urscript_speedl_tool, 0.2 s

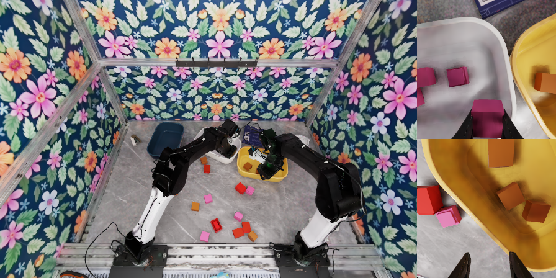R 263 777 458, -1 100 6, 76 -3 65, 45. L 101 794 596, 30 89 34, 76 -1 -65, 31. Camera 875, 0 76 65, 100 0 0

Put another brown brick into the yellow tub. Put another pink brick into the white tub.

speedl(in_tool([-0.020, -0.121, -0.002, 0.02, -0.05, -0.17]), a=5) # right
rq_move(136) # right
speedl(in_tool([-0.013, -0.015, 0.078, 0.02, 0.07, -0.07]), a=5) # left
rq_move(255) # left
